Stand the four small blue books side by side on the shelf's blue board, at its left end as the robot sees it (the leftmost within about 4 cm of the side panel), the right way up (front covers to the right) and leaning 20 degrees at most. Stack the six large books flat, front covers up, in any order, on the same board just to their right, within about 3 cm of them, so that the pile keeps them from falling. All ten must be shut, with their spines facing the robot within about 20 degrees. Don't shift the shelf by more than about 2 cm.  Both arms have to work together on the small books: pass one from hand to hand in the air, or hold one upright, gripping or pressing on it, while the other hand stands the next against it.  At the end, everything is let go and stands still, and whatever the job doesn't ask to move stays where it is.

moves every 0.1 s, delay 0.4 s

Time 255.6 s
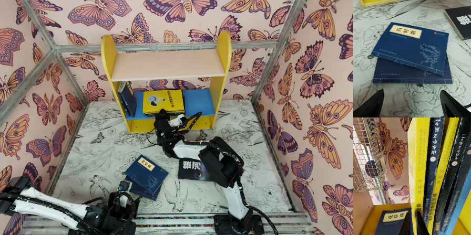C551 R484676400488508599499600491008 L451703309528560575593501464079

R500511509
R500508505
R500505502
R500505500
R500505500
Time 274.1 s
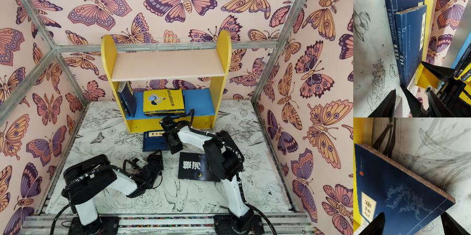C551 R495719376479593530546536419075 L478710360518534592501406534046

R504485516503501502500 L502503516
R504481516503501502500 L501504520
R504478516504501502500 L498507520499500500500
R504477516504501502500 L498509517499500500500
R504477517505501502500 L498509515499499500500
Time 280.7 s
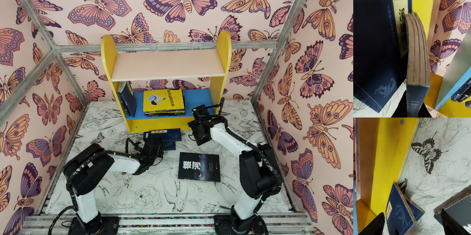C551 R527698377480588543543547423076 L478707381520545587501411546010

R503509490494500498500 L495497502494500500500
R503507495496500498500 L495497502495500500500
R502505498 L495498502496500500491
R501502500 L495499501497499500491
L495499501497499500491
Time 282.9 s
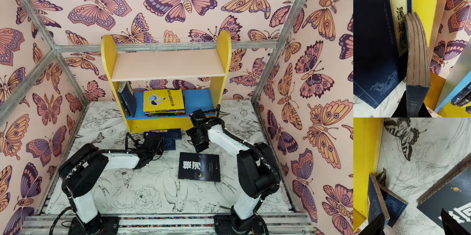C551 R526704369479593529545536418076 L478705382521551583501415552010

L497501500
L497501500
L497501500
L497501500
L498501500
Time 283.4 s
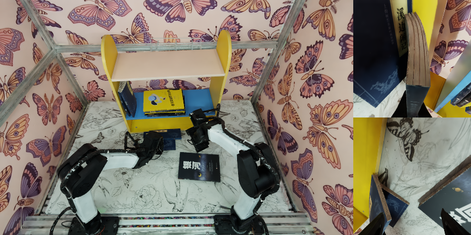C551 R525703370478593530545537419076 L478705382522552583501415553009

L498501500
L498501500
L498501500
L498501500
L498501500
L498501500
L494495489500498504491
L489488478500497507491
L491479468502499512491
L498471463504504516491
L508467465506509519491
L511465468507512521491
L509468474507512523491
L508468478508513524491
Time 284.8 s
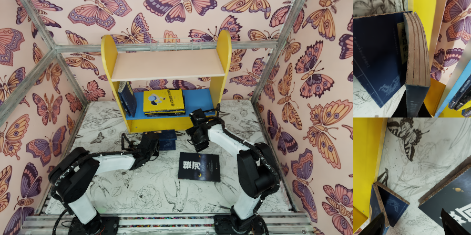C551 R525703370478593530545537419076 L471702376511555583505416555009

L509465483508513524491
L510458487509514524491
L509453492510514523491
L507452495510514523491
L503453498509514524491
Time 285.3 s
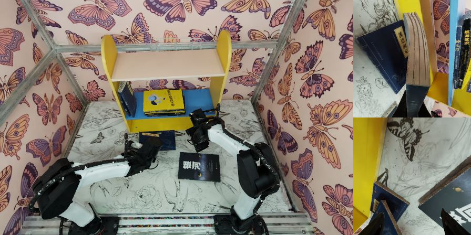C551 R525703370478593530545537419076 L470693366505554584534420550009

L502453500509514524491
L501452502509514524491
L500451503510513524491
L499451503510513524491
L498450504510512524491
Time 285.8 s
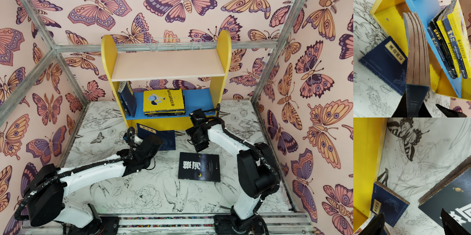C551 R525703369478593530545537419076 L468680365500550587561431539009

L497449505510512524491
L497448506510512523491
L497449506510513523491
L497451506511513523491
L497453506511514522491
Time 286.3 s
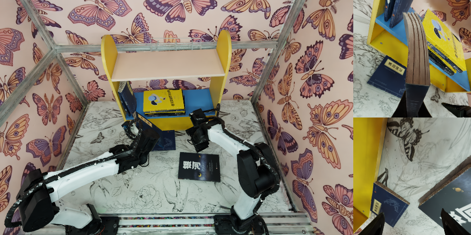C551 R525703369478593530545537419076 L464668367498544590583450527009

L498454507512515522491
L497457509514517520491
L498460510515519518491
L496473508513515513491
L498484505510511508491
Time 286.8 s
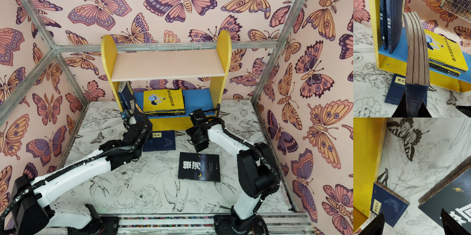C551 R525703369478593530545537419076 L458657369495538592596477515009

L502490504509509504491
L504489504508507500491
L505486503509507498491
L507482503509506497491
L509482502509506496491
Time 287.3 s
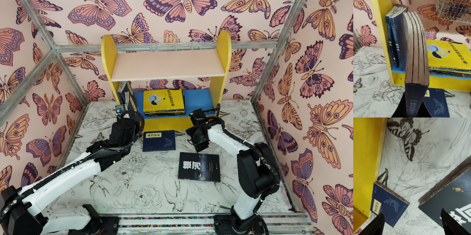C551 R525703369478593530545537419076 L449653372495533594600495507009

L509482502509506496491
L508484502509506496491
L508484502509506497491
L511482503509507497491
L514481502509507496491
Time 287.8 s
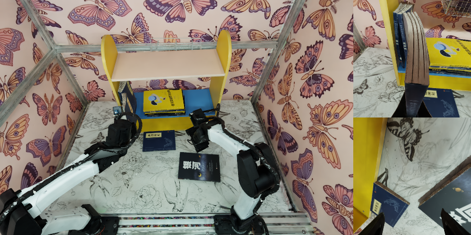C551 R525703370478593530545537419076 L445655373493532595600498508010

L515480502509507496491
L516481502508507496491
L516480502508507496491
L516481501508507496491
L514481501508506496491
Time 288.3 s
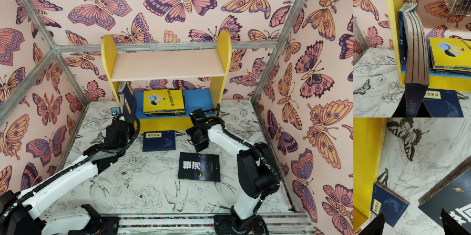C551 R525703369478593530545537419076 L442656373492531595600499509010

L510484502507504496491
L508488501505503497491
L507494501503502498491
L504497500
hold
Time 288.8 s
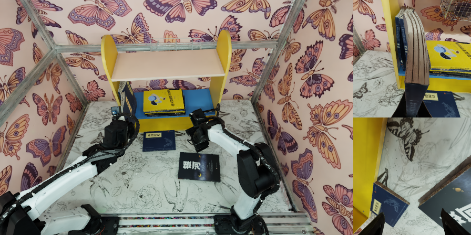C551 R525703370478593530545537419076 L444653374496527596600496505010

hold
hold
L500502500
hold
L499502500
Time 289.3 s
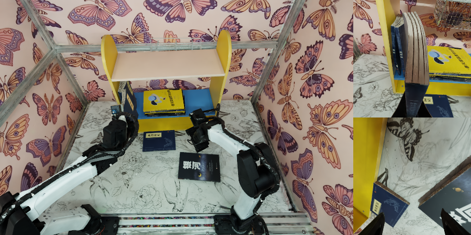C551 R525703370478593530545537419076 L446651374499524597600494503010

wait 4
L502501515500502500491
L505500530501504500491
L507499528501505500491
L504495535502503500491
L502486538504502498491
L500481548505500498491
L498485551505500498491
L499487550505501499491
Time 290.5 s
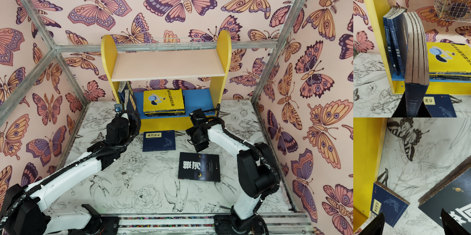C551 R525703370478593530545537419076 L447657380501528596600497500010

L499488549505501499491
L498486549505500499491
L496485550506500498491
L494489537506500498491
L493494524505500499491
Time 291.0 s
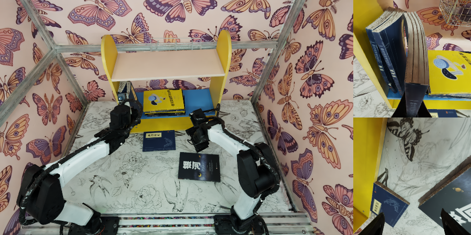C551 R525703370478593530545537419076 L445657397499528596600497502010

L494499512504500499491
L494501509503500499491
L494502507
L495505506
L496505506501500501514
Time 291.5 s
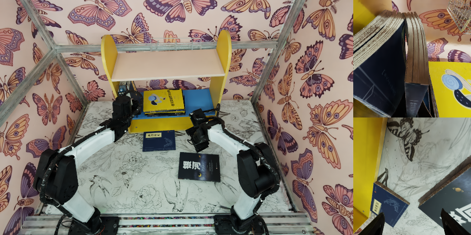C551 R525703370478593530545537419076 L443657409498526597600496503010

L497504506501500500508
L497503506501500500506
L497507505
L498510504
L499510503
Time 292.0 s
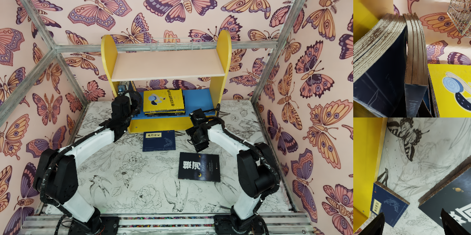C551 R525703370478593530545537419076 L443656409498523597600494503019

L499507501
L498504491499499501500
L496503481499497501500
L497502475
L497492473501497500500
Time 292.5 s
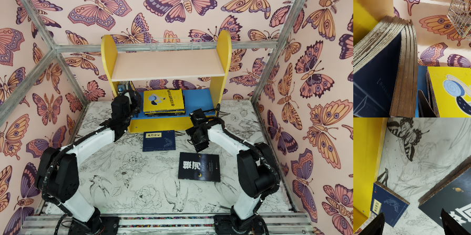C551 R525703370478593530545537419076 L442657411499523597600494503017

L495484475503497499500
L497483482503497498500
L500485484503498498500
L501487485502498498500
L502488483
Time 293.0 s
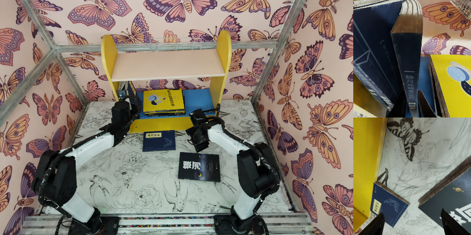C551 R525703370478593530545537419076 L441662405498526596600497503017

L503487483502500498500
L503487483
L503489483
L503489487
L503490489
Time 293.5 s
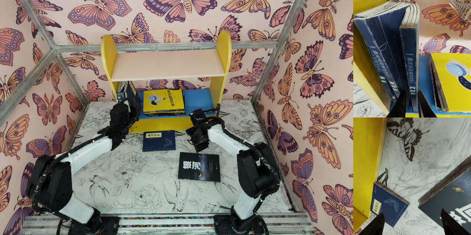C551 R525703370478593530545537419076 L441661401497525597600497504017

L502491491
L502491492
L502491492
L502491492
L501492493
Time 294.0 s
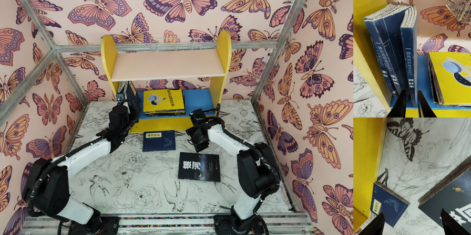C551 R525703370478593530545537419076 L442661399498525597600497503017

L499495495
L499500498
L500503500
L501503500
hold
hold
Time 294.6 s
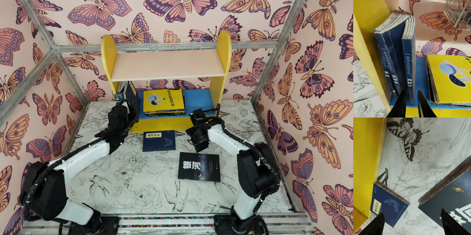C551 R525703370478593530545537419076 L442658397498523597600495504017

hold
hold
R492503501500502500500 L501503492500499496528
R484505502501504500500 L502505483500498491528
R478506504501505500500 L503505475501496487515
R476505508502506501500 L502499473502495484500
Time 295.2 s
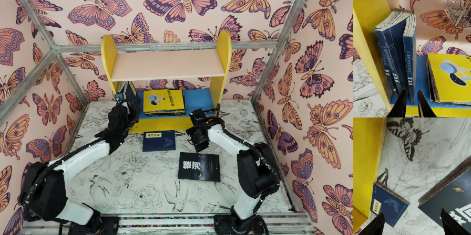C551 R525703370478593530545537419076 L442658397497524597600495504017

R471504512503506501500 L504501478502494481500
R465506512503505501500 L506508483500495480500
R467506510503503501500 L506512489499496482500
R466507508503502501500 L507515490499496482500
R466507509503502501500 L508513491500496481500
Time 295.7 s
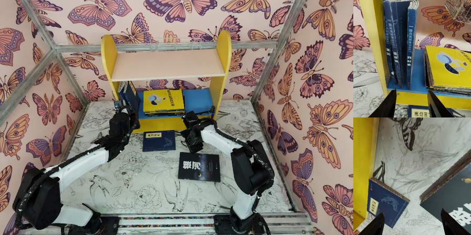C551 R517706369480594528544535417076 L444661388498525597598482506044

R468506509503501501500 L507509493500496482500
R470507509503501501500 L509509493501495479500
R473508509503501501500 L511511492501495476500
R475511508503501501500 L513517490500495474500
R476515507502499501500 L514519490499495473500
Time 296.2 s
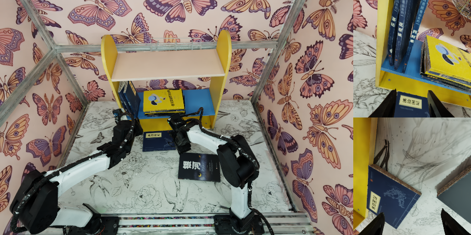C551 R501710370479593529545535418076 L448670383500530595592463511044

R485513509 L514518491500494472500
R492509513502501501500 L515519491499494472500
R497505513503502501500 L515522491499494473500
R498504511503502501500 L515523492498494473500
R500506509503502501500 L515524492498494473500
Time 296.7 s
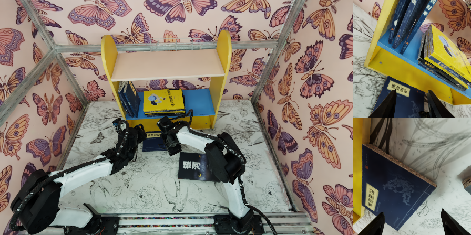C551 R492716371479594528547535419076 L453678378504532595578439517044

R501508508502502500500 L515522492498494472500
R502509507 L515522492499494472500
R504512505 L515521492499494472500
R504510504 L515521492499494472500
R505508504 L515520492499493471500
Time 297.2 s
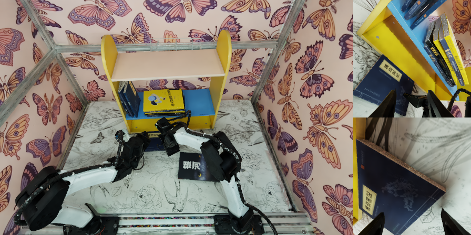C551 R490719373477593529546536419076 L459688372510534593555420524044

R506507503 L515520492499493471500
R507508501 L515519492499493470500
R507508501 L514521492500494474500
R507508501 L512521493500495478500
R507507501 L509517495501495483500
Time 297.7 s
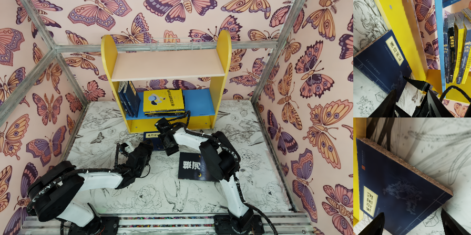C551 R489720374477593530546538419076 L465698366515535593526408530044

R505505501 L507512497501497489500
R503505500 L506509498501498493500
R503505500 L505510498501499496500
R503505499 L503512498
R503505499 L502512498500499500500
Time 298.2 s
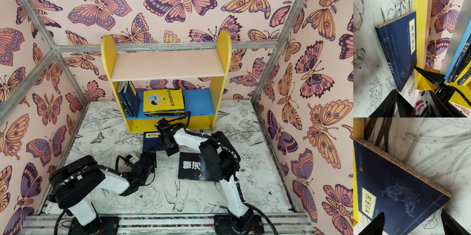C551 R490720374477593530545538419076 L470708362518534592503406534044

R503505499 L501511498
R503505499 L502510498499500500500
R503505499 L502511498
R503505499 L501511498
R503505499 L500510499
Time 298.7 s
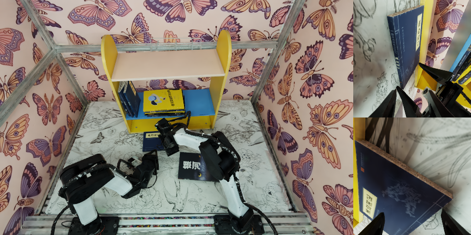C551 R490720374477592531545538419076 L472711361520533592501406533044

R503505499 L499508499
R503505499 L499505500
R503505499 L499505500
R503505499 L499506501
R503505499 L498506501
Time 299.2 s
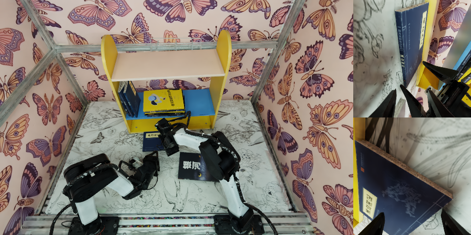C551 R490720374477592531545538419076 L473713360520533592500406534044

R503505499 L499505501
R503505499 L499502501
R503505499
R503505499
R503505499
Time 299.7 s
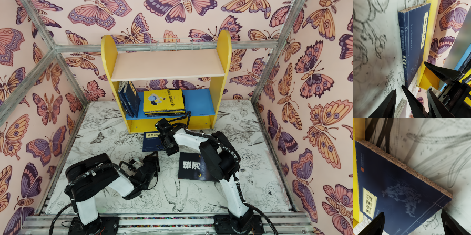C551 R490720374477592531545538419076 L473714360520534592501406535044

R503505499
R503504499
R503501500
R504498500
R503498503
R503499505
R503499508
R503500510
R503500511
R502501510
R502501511
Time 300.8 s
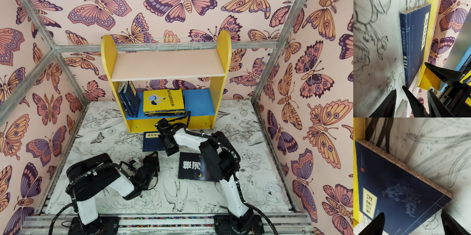C551 R490720374477592531545538419076 L473714360520534592501406534044

R502501513
R501499516
R501498518
R502496518
R502494519
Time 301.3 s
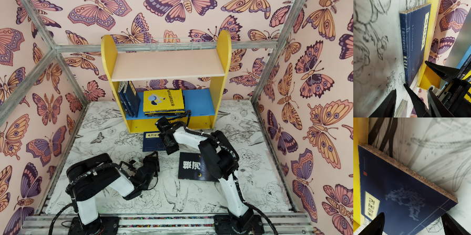C551 R490720376478593530545536418076 L473714360520534592501406534044

R502492519504500501500 L502500499500502501500
R502490520504500501500 L503500499
R502488520504500501500 L503501503
R502486520505500500500 L503502508
R502483520505500500500 L503502512
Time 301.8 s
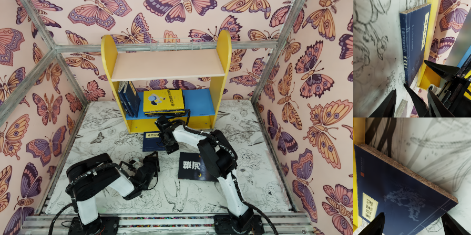C551 R490721376479594526546533418076 L473714360520534592501406534044

R502481520505500501500 L503501514
R502478520506500501500 L502499515
R502475521506500501500 L502499513501501498500
R501474521507500502500 L503498511
R499471521507500502500 L504498507
